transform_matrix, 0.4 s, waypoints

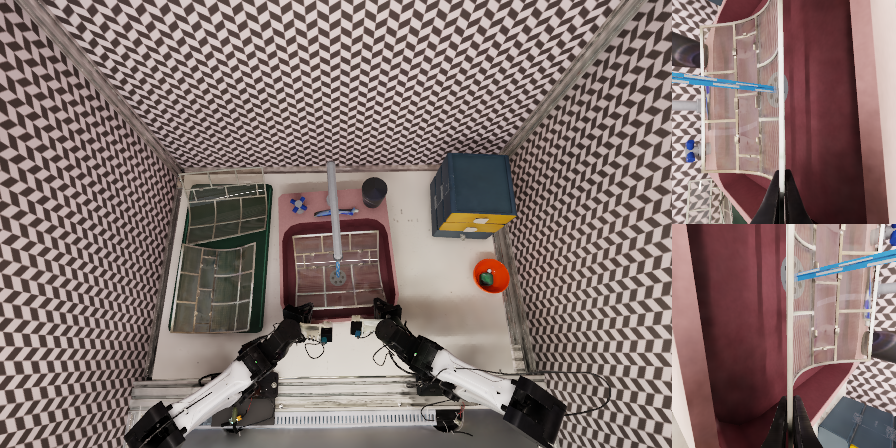R 226 -95 87, 73 30 -61, 64 1 77, 2. L 217 108 94, 67 -46 -58, -66 0 -76, 2. Camera 89 27 1150, 35 0 -94, -1 -100 0
right matrix: -0.239 0.637 0.733 0.226 0.953 0.009 0.303 -0.095 0.186 0.771 -0.609 0.087; gripper: 0.002
left matrix: -0.345 -0.656 0.672 0.217 -0.889 -0.001 -0.458 0.108 0.301 -0.755 -0.582 0.094; gripper: 0.002

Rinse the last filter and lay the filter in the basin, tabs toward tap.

right matrix: -0.279 0.632 0.723 0.224 0.945 0.045 0.325 -0.093 0.173 0.774 -0.609 0.084; gripper: 0.000
left matrix: -0.344 -0.663 0.665 0.214 -0.879 -0.022 -0.477 0.107 0.331 -0.748 -0.575 0.088; gripper: 0.000
